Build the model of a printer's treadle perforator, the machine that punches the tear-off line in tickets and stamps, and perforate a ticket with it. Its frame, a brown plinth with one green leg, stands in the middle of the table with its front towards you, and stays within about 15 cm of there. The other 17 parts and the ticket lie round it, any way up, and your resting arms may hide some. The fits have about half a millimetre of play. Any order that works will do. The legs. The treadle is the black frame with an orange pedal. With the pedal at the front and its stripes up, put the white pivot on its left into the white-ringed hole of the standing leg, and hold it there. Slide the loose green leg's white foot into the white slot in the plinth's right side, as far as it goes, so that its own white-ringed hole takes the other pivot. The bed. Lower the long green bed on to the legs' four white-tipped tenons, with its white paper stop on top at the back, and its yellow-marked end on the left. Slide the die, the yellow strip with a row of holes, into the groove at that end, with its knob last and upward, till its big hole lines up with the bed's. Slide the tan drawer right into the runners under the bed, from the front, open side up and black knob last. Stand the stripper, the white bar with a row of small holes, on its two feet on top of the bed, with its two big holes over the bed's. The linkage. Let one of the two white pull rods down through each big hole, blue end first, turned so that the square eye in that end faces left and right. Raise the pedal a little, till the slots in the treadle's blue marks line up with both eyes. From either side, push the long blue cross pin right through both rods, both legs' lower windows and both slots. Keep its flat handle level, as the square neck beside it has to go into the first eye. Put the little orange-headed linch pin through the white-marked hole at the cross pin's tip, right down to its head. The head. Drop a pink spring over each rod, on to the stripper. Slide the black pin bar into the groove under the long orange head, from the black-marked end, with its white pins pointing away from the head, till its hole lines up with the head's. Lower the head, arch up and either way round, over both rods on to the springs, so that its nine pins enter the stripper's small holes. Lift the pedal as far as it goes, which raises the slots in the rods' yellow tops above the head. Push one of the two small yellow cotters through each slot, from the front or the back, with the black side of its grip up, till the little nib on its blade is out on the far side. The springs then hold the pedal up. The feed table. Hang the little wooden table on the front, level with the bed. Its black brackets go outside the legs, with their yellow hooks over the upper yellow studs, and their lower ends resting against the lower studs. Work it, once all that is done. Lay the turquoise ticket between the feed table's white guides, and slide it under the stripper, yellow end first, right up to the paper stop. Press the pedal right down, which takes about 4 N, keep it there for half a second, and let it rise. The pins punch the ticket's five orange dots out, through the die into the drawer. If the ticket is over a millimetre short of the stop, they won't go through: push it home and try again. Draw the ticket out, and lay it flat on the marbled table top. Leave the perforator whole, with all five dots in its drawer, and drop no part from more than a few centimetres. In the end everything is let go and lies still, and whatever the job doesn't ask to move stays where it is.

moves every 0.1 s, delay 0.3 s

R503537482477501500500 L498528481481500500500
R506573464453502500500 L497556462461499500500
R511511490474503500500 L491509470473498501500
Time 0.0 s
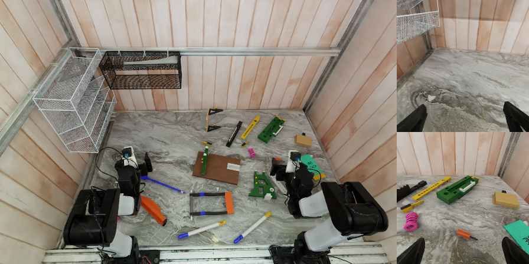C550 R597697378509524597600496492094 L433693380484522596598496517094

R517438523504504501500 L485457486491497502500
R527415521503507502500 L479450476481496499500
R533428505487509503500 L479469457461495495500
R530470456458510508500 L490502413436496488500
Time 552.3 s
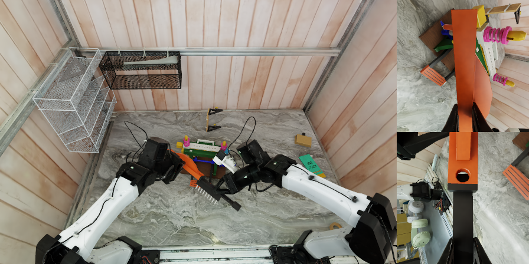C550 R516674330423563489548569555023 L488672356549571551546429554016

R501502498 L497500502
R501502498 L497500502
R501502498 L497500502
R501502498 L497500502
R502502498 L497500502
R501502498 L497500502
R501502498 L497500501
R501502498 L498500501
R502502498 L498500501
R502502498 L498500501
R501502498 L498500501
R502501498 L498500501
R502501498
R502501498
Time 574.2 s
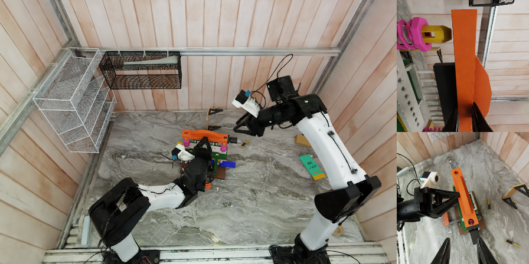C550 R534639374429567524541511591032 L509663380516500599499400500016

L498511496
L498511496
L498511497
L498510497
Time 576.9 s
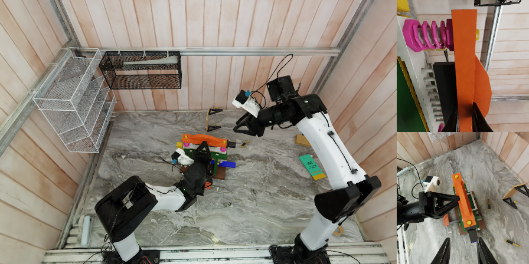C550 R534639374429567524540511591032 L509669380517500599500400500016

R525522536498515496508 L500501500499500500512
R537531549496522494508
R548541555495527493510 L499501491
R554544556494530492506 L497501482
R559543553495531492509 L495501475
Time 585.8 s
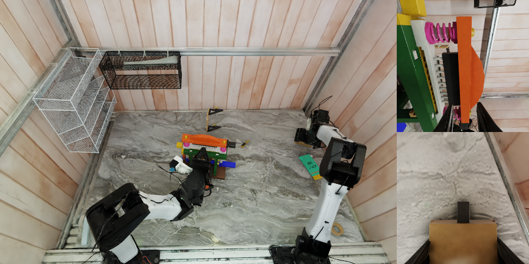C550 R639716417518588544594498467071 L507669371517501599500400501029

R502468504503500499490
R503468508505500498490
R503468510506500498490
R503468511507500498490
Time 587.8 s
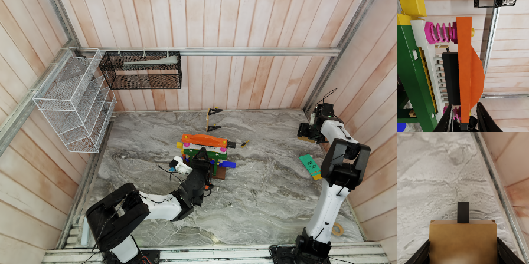C550 R639706417518588545594498466071 L507669371517501599500400501029

R491485489498498503490 L526512486493524509500
R483465485500496504490 L530518472488535513500
R476445482503493504490 L530521459484542515500
R467425479508490504490 L516512443485545512505
R460416477510487505490 L506505430486547510505
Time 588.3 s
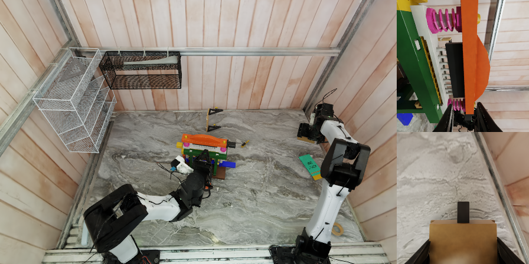C550 R638706416518588543594498466071 L511671368528505596504400504029

R453422473511481504490 L493490424493543504506
R449431470510476503490 L486478423500539498500
R443439468512469499490 L485477435505530496500
R439440471516464496490 L487479448508523495500
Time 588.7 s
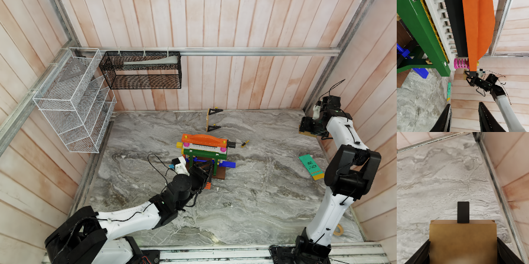C550 R631685412512584552596502473071 L513669353563517576513401511034

R435435477525460490490 L498494463505518499500
R434427485534457485490 L505506472502515502500
R434429489539457482490 L514512481500513505505
R434433490541458481490 L519512486499512505505
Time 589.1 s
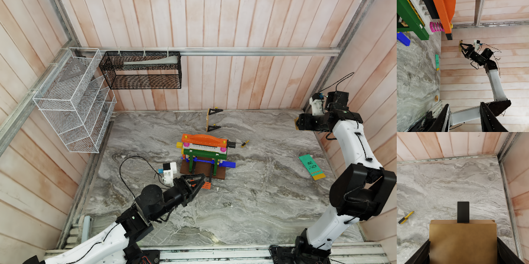C550 R615666402498577564600503500071 L507657334582504556505400500036

R435445487541460481490 L515506491500509503500
R436453485541462481490 L510500494501506501500
R438459482541464480490 L504491496504503498500
R439461480543465480490 L503487497504503497500
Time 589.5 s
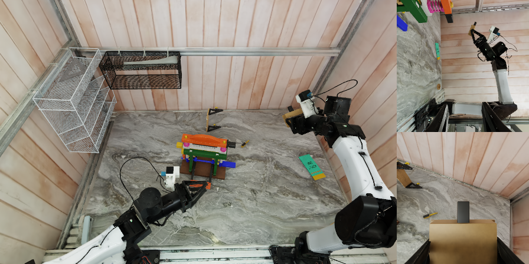C550 R595649396479555581591482536071 L509661329588508547509400501041

R440463476545466481490 L502487497504502497500
R441467473546467481490 L502487498504502497500
R443470469547468482490 L502487499504501497500
R444473465549469483490 L502489499504501498500
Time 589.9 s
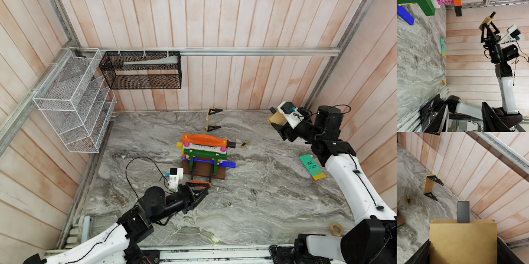C550 R576644390456533584569453555071 L511664328589511544511401503041

R446477459550471485490 L501491499503501498500
R447480454551472486490 L501493500
R449483448552472489490 L500494500
R452486444552473491490 L500496501
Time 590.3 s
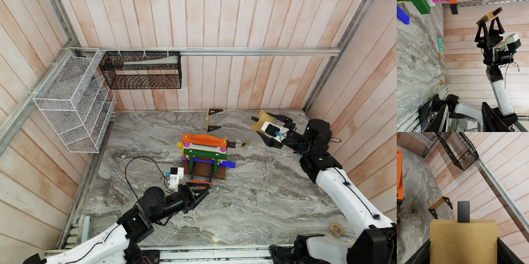C550 R558643381434513574542424550071 L511662328590509543510401500041

R455496440546474494490 L500498501
R457506439539474496490
R462518443529476497490
R467526448522478497490
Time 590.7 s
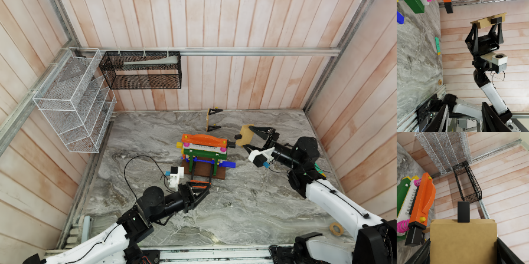C550 R542645367416495553521405524071 L511661327590507543509400498041

R474528456516481496490
R479527463512483496490
R485520471511487497490
R489515476510489498490
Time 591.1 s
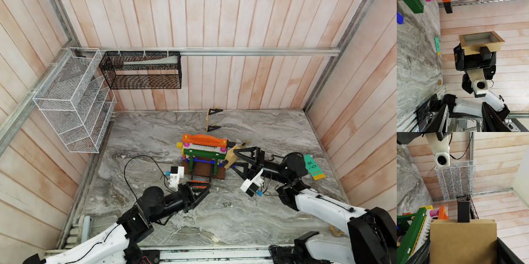C550 R529654349404489527513401506071 L511660327590507543509400498041

R494507484508493500490
R497502492506496500490
R499500496504498500490
R499501498503499500490
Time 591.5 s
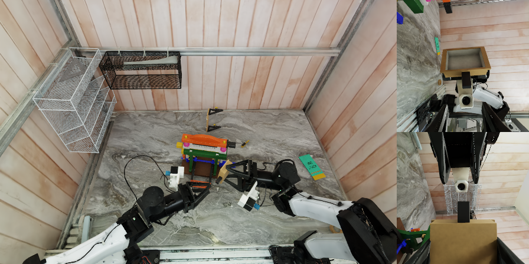C550 R524661340401491513509400500071 L511660327590507543509400498041

R499501498
R499501498
R500502499
R500503499
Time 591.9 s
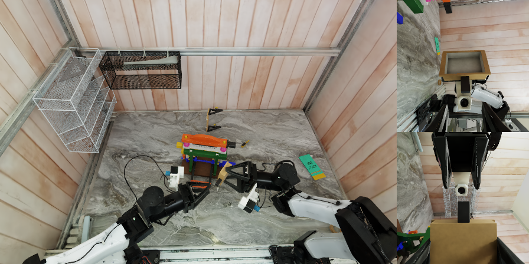C550 R523661339401490511510401497071 L511660327590507543509400498041

R500503500
R500502500
hold
hold
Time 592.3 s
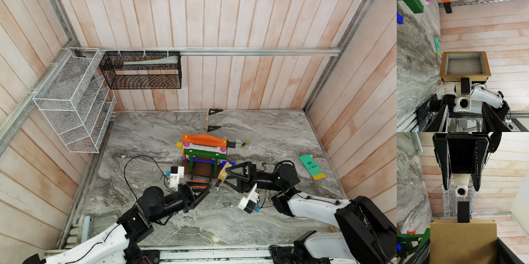C550 R523661339401490510510401496071 L511660327590507543509400498041

hold
L507498504501498499500
L512495507502498498500
L515492509504497496500
L514493510504497497500
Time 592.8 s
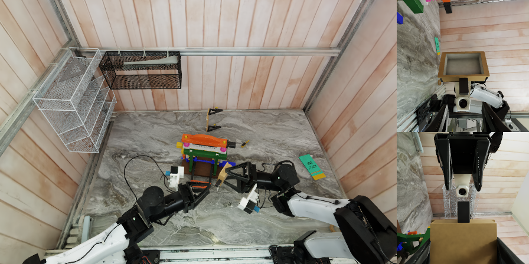C550 R523661339401490510510401496071 L512660327590507543508400498041

L510491508504498496500
L507487506504498496500
L506489504503499496500
L506495503502499498500
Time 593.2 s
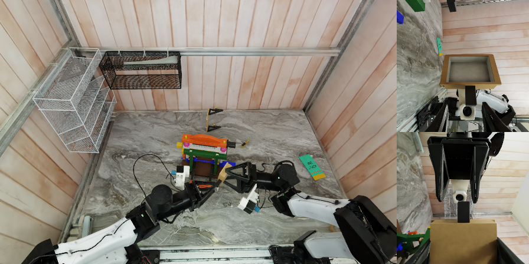C550 R523661339401490510510401496071 L516663330590509543510401499041

L506500503501500500500
L507501503
L505499502
L503498501
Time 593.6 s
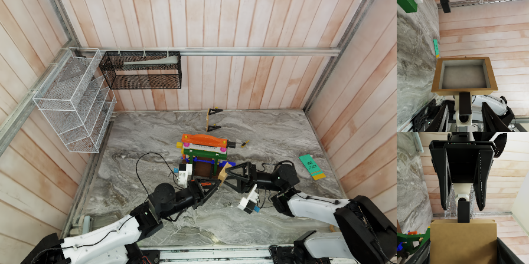C550 R523661339401490510510401496071 L519661331590507544509400498041

L501496500
L500495500
L500496500
L500497500
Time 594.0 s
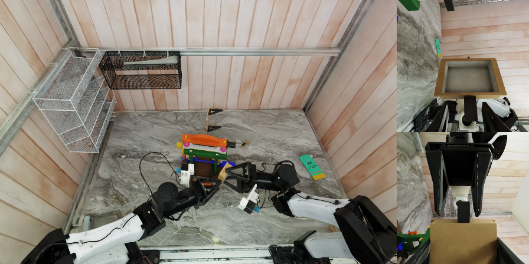C550 R523661339401490510510401496071 L520663332590508544510400499041

L500497500
hold
hold
hold
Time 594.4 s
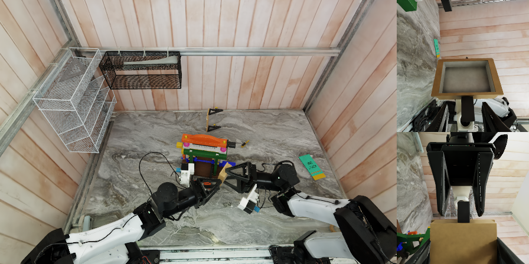C550 R523661339401490510510401496071 L520662332590507544509400498041

hold
L500502500499500501475
L500501500499500501475
L500502500499500501486
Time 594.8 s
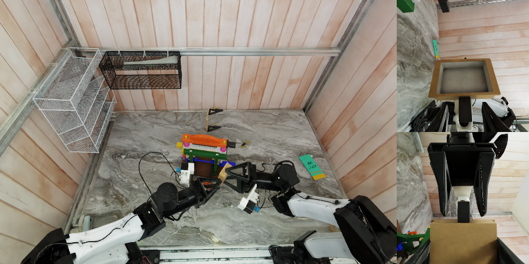C550 R523661339401490510510401496071 L520661332590506544508400497041

hold
hold
hold
hold
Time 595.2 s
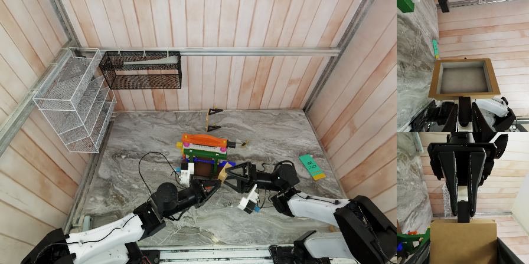C550 R523661339401490510510401496071 L520661332589506544508400497016

hold
L500501499499500500485
L500500499499500500485
L500501500499500500487
L500501500499500500488
L500501500499500500488
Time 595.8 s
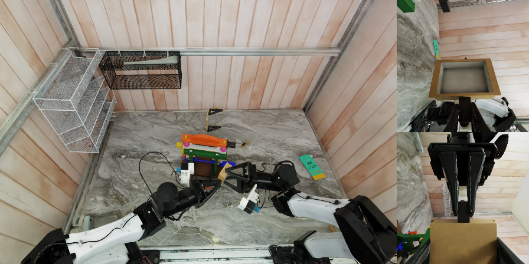C550 R523661339401490510510401496071 L520661332589507544509400497014

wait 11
R500499500500500500508
hold
hold
hold
hold
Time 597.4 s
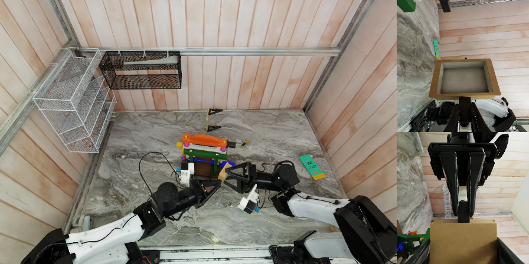C550 R523661339401490510510401496071 L520661332589507544509400498014

R500499500500500500514
R500499500500500500514
R500499500500500500509
L500497500
L500497500
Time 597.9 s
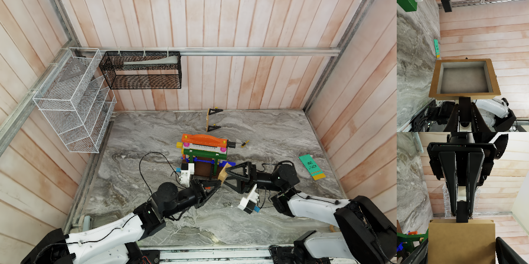C550 R523661338401490510510401496080 L520662332589508544509400499014

L500497500
L500497500
L500497500
L500497500
L500497500
R508501500 L500497500
R514502500 L500497500
R518503498 L500497500
R515504496
R513504493
R511504493
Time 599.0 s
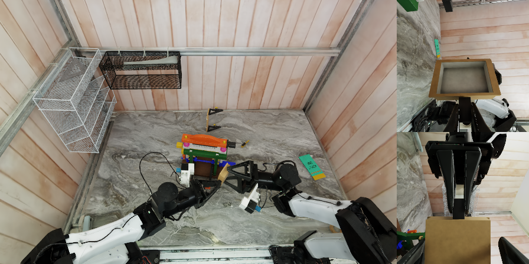C550 R525661339401490511510401496085 L520662332589508544509400499014

R512505494
R511505494
R511504494
R511504493
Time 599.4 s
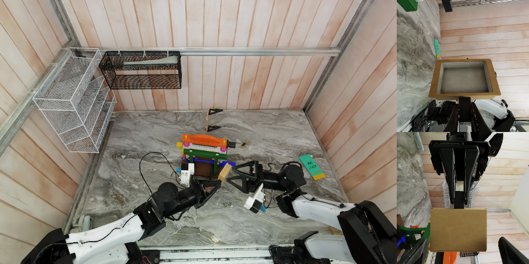C550 R529661339401490512510401496085 L520662332589508544509400499014

R509504494
R506504494
R503504495
R503505495
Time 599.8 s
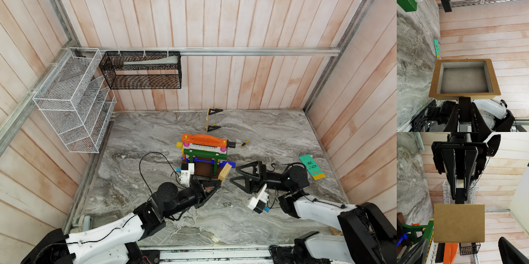C550 R532661339401489511510401496085 L520662332589507544509400498014

R503505496
R503505496
R502504497
R501502498
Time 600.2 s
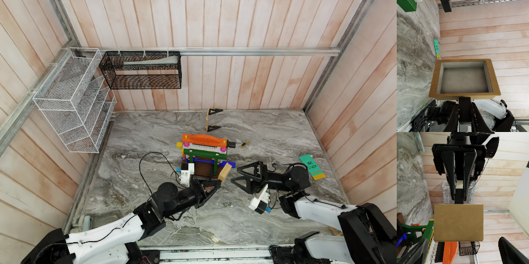C550 R532661338401489510510401495085 L520662332589507544509400498014

hold
hold
hold
L492517512503491512490
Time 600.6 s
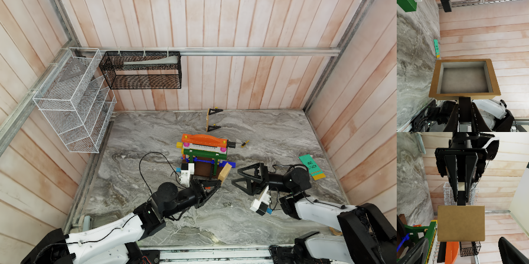C550 R533662337401489510510401496085 L520662332589507544509400498014

L485533525505481524490
L478544530510477536490
L475548530512476544490
L477541525513479544490
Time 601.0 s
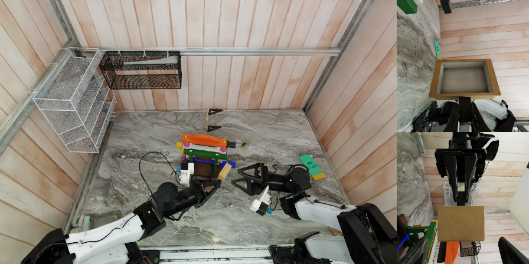C550 R533662337401490509510401496085 L520663333588509547512401496014

L480533520513481541490
L477530516515483543490
L472529515517484546490
L469530515517486548490
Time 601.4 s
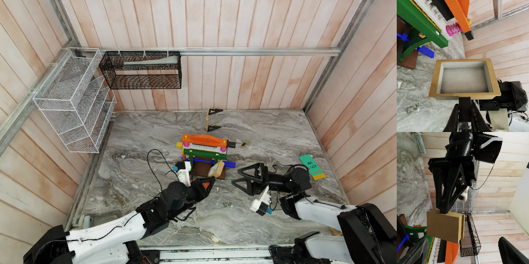C550 R533662337401490509510401496085 L516671340571528565545411489014

L468529514517487550490
L474533510513492549490
L481536506509497548490
L482537509505496542490
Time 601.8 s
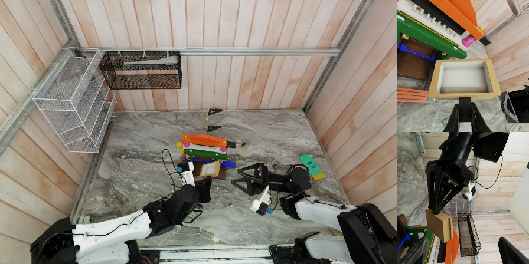C550 R533662337401490509510401496085 L512676343551537578575436482014

L481535513502494536490
L480529517502492529490
L481524519502492525490
L482518519502493520490
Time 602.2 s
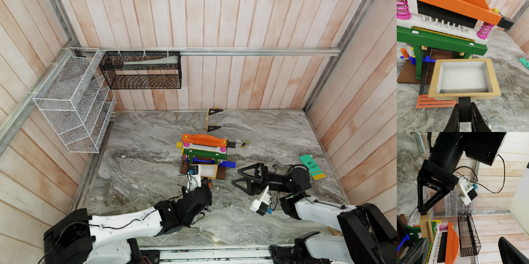C550 R533662337401490509510401496085 L509685346533545583593471478014

L484515518502494517490
L488510520501496512490
L492506524501496509490
L493504519501497507490
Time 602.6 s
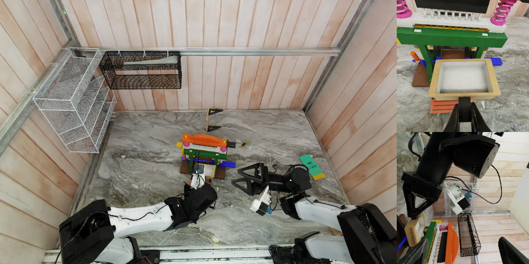C550 R533662337401490509510401496085 L507691350522549584598490481014

L496505510500498505490
L496507502499499505490
L495508500498499504490
L495509500498499505490
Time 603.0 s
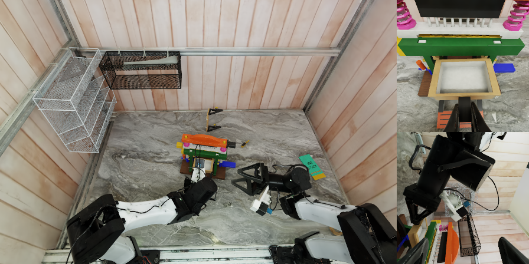C550 R533662337401490509510401496085 L506691357517548586598496483014

L495509500498498504490
L494508500498498504490
L494506500498498503490
L494503500499498503490
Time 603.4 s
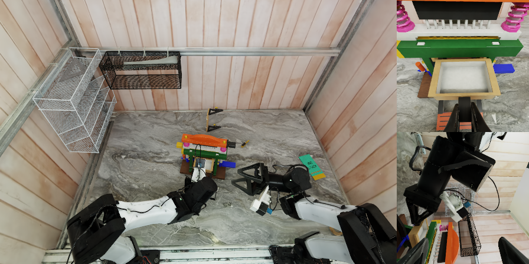C550 R533662337401490509510401496085 L506691357517548586598497482014

L495502500
L497502500
L497501500
hold
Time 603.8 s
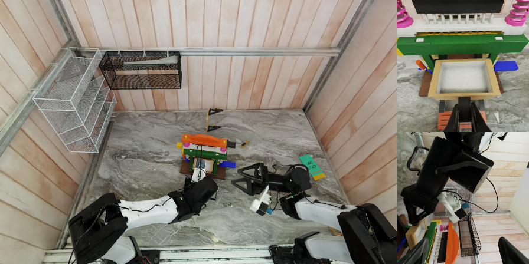C550 R533662337401490509510401496085 L506693357515550585599499483014

hold
hold
hold
hold
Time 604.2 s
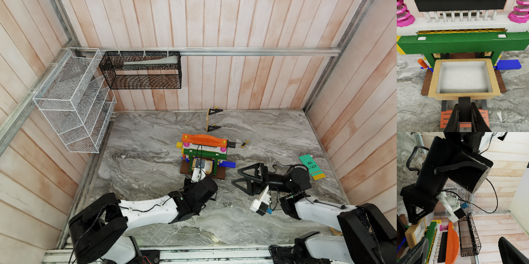C550 R533662337401490509510401496085 L505693357514550585599501484014

hold
L501499502
L501499505
L501499507
L502500507
L503500505
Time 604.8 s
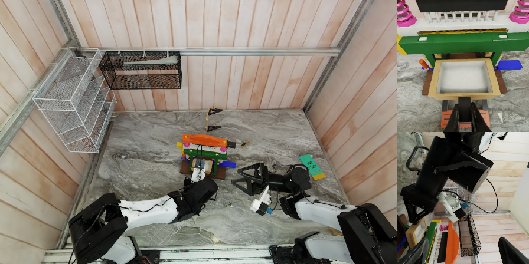C550 R533662337401490510510401496085 L505693357513550586599501484014

L504499502
L505499501
L505498501
L505498501
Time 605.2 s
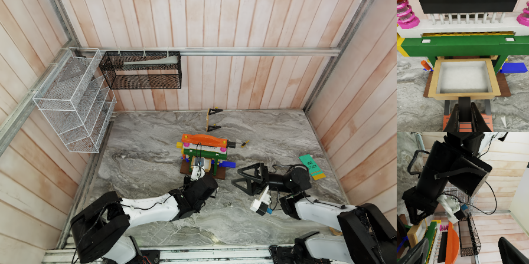C550 R533662337401490510510401496085 L504693359511550586599501486014

L505498501
L504499501
L503499500
hold
hold
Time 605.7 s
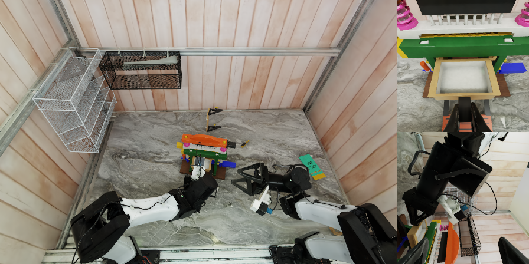C550 R533662337401490510510401496085 L505693359512550586599501485014

hold
hold
hold
L500500501
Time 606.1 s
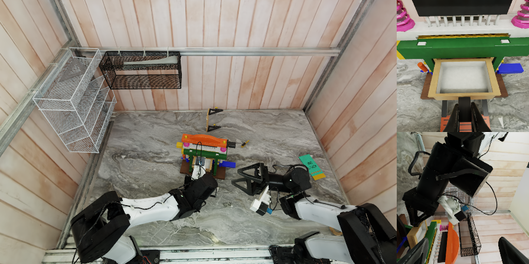C550 R533662337401490510510401496085 L505693359514550585599500484014

L500500502
L500500503
L501500504
L501499504
L501499504
L501499505
L501499506
L501500507
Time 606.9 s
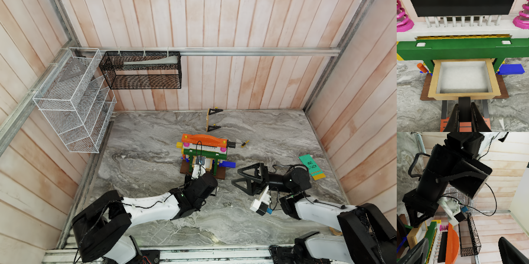C550 R533662337401490510510401496085 L505693360514550585599500484014

L501500507
L501499505
L500499503
hold
